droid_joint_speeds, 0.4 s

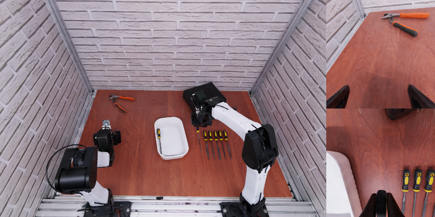R joints 25 112 94 -57 4 26, 398 -127 107, 25 5 -97, -1 -100 -5, 14. L joints 6 91 21 41 -13 6, 371 373 55, 83 30 -47, 24 -95 -19, 85. Camera -118 66 886, 63 0 -78, 0 -100 1

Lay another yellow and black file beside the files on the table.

[-0.06, 0.04, -0.35, 0.36, 0.08, -0.06, 1.00, 0.00, 0.00, 0.00, 0.00, 0.00, 0.00, 0.00]
